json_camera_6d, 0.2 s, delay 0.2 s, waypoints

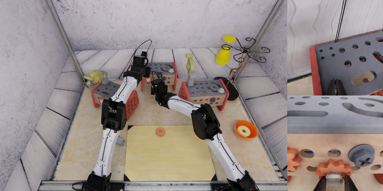R 102 -73 1051, 4 -46 89, 100 2 -3, 26. L 12 -177 1020, 27 -33 90, 95 22 -21, 0. Camera 848, -2 -65 -76
{"right": {"position": [0.102, -0.073, 1.051], "rotation": [0.001, -0.890, -0.456, 0.999, 0.019, -0.034], "gripper": 0.026}, "left": {"position": [0.012, -0.177, 1.020], "rotation": [0.127, -0.918, -0.375, 0.954, 0.216, -0.207], "gripper": 0.000}}

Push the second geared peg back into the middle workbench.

{"right": {"position": [0.098, -0.072, 1.052], "rotation": [-0.007, -0.887, -0.461, 1.000, 0.008, -0.030], "gripper": 0.010}, "left": {"position": [0.013, -0.173, 1.021], "rotation": [0.139, -0.928, -0.346, 0.949, 0.224, -0.220], "gripper": 0.000}}
